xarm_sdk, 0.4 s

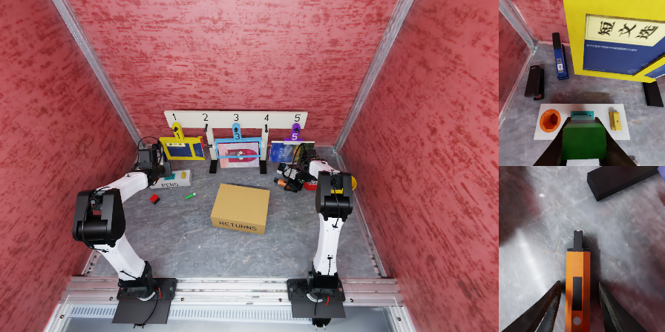R 461 -257 17, 22 44 -87, 90 -44 0, 49. L 485 338 115, 72 8 -69, 11 -99 0, 34. Camera -125 -63 881, 63 0 -77, 1 -100 0
right.set_servo_cartesian([461.0, -257.4, 16.6, 179.9, -29.5, 63.7])
right.set_gripper_position(436)
left.set_servo_cartesian([484.5, 338.2, 115.4, 179.6, -46.4, 6.8])
left.set_gripper_position(302)

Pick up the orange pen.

right.set_servo_cartesian([461.1, -257.2, 17.1, 180.1, -29.5, 63.6])
right.set_gripper_position(0)
left.set_servo_cartesian([483.9, 337.8, 114.3, 179.7, -46.1, 6.7])
left.set_gripper_position(491)
